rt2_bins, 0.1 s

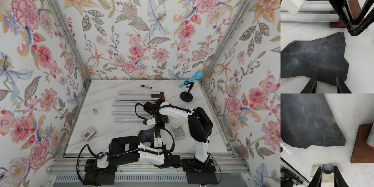R 232 -91 64, -7 -24 -97, 99 -13 -3, 20. L 137 -44 36, 80 5 -60, 5 -100 -1, 33. Camera -133 63 887, 63 0 -77, -1 -100 0

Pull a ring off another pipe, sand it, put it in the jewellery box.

0 127 118 132 133 128 134 255 126 131 130 129 128 123 165
